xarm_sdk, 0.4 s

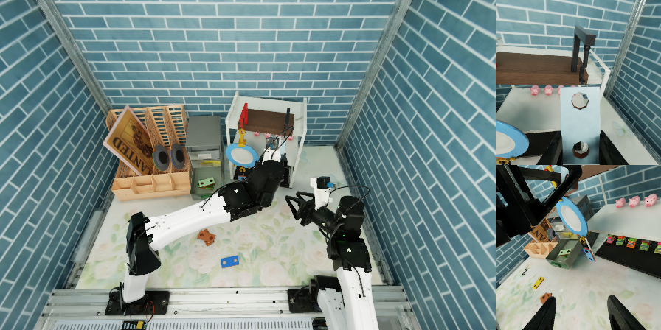R 245 -215 282, 76 61 -22, 51 -77 -38, 51. L 346 -167 365, 92 -35 -15, -33 -93 14, 33. Camera -128 -60 894, 64 -1 -77, -1 -100 1
right.set_servo_cartesian([244.6, -215.4, 282.1, -119.9, -63.9, -23.9])
right.set_gripper_position(468)
left.set_servo_cartesian([345.5, -167.4, 365.2, 137.7, -78.0, 22.3])
left.set_gripper_position(308)

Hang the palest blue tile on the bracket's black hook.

right.set_servo_cartesian([240.1, -263.8, 283.7, -181.2, -69.7, 35.8])
right.set_gripper_position(471)
left.set_servo_cartesian([356.0, -180.4, 372.0, 177.3, -86.9, -8.0])
left.set_gripper_position(257)
